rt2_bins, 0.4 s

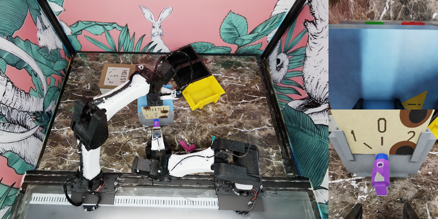R 184 42 79, 90 9 -43, 10 -100 0, 44. L 353 58 122, 27 1 -96, -96 -7 -27, 34. Camera -97 6 875, 47 1 -88, 2 -100 0

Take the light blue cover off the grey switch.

0 128 129 128 127 129 129 132 133 129 128 128 128 127 255
